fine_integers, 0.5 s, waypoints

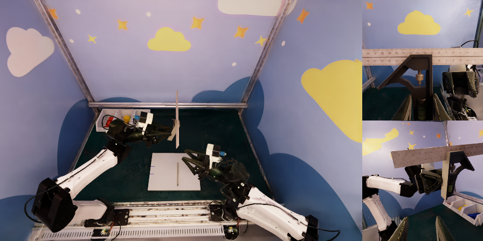R 137 -75 355, 38 87 30, 92 -34 -19, 34. L 229 -1 395, -1 -99 15, -100 1 0, 28. Camera -156 -26 891, 67 -5 -74, -4 -100 3
13713,-7451,35477,-12671,-6542,-15099,3445,22914,-71,39456,10899,-11074,12681,2848

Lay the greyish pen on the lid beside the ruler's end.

16648,-6313,24763,-18632,-4755,-15392,3434,29435,-1776,33697,13462,-13769,10850,0
